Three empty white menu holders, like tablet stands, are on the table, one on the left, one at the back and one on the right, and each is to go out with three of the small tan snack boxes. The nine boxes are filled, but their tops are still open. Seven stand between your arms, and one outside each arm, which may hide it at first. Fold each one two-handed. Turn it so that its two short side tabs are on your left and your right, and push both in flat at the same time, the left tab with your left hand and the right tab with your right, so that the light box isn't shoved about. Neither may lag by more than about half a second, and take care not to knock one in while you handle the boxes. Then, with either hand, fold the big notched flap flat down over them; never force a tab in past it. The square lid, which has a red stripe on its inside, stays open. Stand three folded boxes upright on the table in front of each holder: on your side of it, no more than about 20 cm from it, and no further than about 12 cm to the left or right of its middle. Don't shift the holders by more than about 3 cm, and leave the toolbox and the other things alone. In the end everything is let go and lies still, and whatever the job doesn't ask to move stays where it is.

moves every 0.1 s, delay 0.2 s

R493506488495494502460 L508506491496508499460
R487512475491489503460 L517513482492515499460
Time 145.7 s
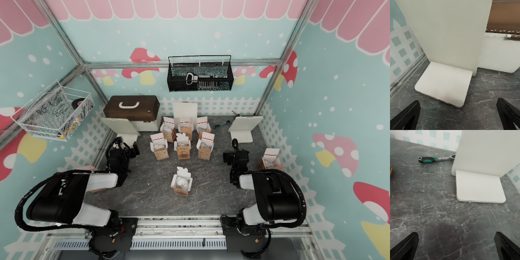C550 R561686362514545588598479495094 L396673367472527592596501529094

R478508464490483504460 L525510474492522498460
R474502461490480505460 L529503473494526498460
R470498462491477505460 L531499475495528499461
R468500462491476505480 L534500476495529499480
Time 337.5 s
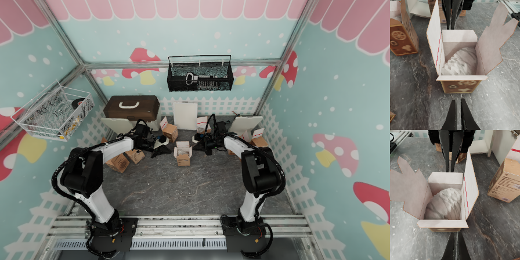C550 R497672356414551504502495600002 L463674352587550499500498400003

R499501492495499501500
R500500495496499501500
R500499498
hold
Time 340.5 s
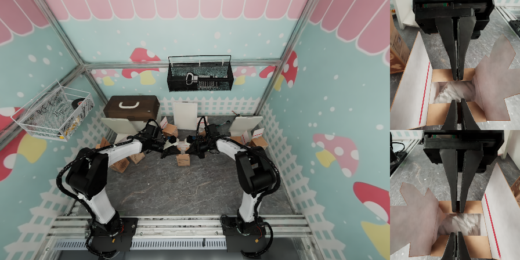C550 R486673350413550495497504600001 L477672350587548496497497400003

R534495486499501499500 L470482503503499499500
R531494476500502499500 L472485501503499499500
R526493467 L477487499
R511490463503502499500 L483489498
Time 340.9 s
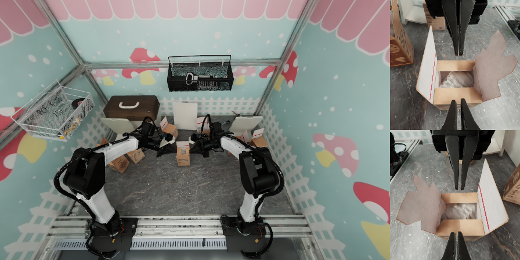C550 R493671350414551496499506600001 L471670351587550496499494400003

R500488465506503499500 L485488498503501499500
R485490472506503499500 L485489499
R474491482505503499500 L485491500
R467490501504503499500 L487492500
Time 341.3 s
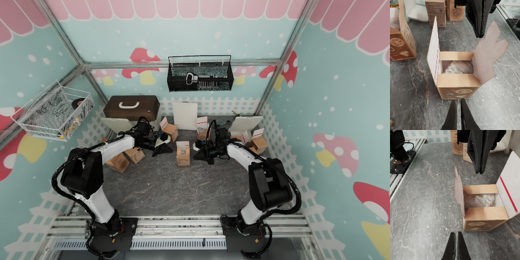C550 R497669338414551497500506600001 L465669351587550496499494400003

R466490515504504500500 L490493500
R475492529503504499500 L492494499
R483496539501503499500 L492495499501499500500
R492500546501503499500 L492495500
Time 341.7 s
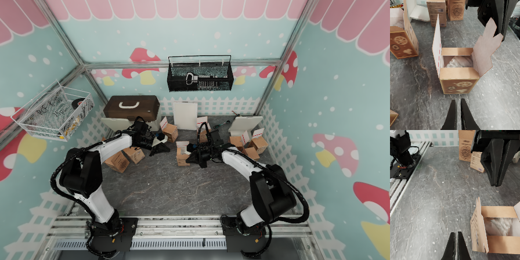C550 R486666334414550495496503600001 L462669352587549497498496400003

R497503546501503499500 L492495501502499501500
R502511539503503500500 L493495501
R503517532504503501500 L494495501
R504526515502502500500 L495496501
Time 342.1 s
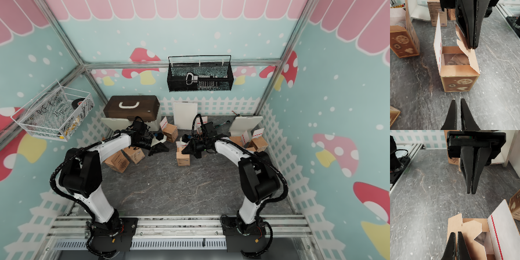C550 R481666348414550497497502600001 L461669352587549497499497400003

R504529507500501499500 L495496500
R505524500499501499500 L496496500
R506521496497501498500 L496496501
R506504496498501498500 L497496501
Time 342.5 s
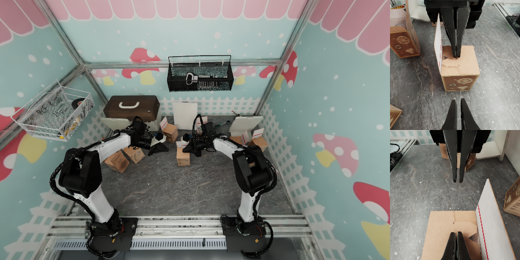C550 R482672353414550497498503600001 L460668352587550497498497400003

R507489495499501497500 L498496500
R507481495 L498496500
R517482489499500499500 L499496500
R527485485501499501500 L499497500
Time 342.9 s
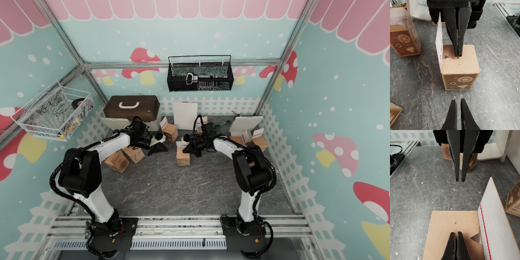C550 R482673352413550495497505600001 L460668353587550498499497400003

R525488487502500502500
R525494495504500507518
R521498502506499511518
R518498505507499512511
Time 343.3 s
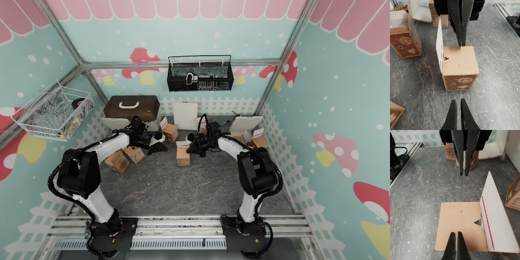C550 R488670350413549495497506600005 L459667353587549498499498400003

R514501505506500511540
R508506501504500509540
R506511499501500506540
R507512501500501505536
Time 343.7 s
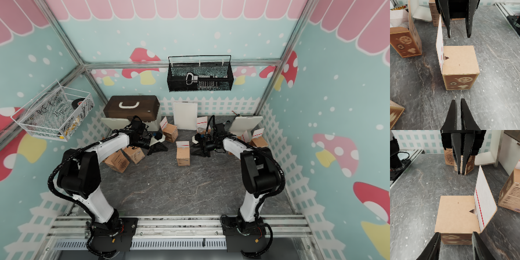C550 R494669351408540497497502600048 L459667353587550498499498400003

R507510502500502504526
R507510501500502504509
R507510500499502503500
R507510500498502503500
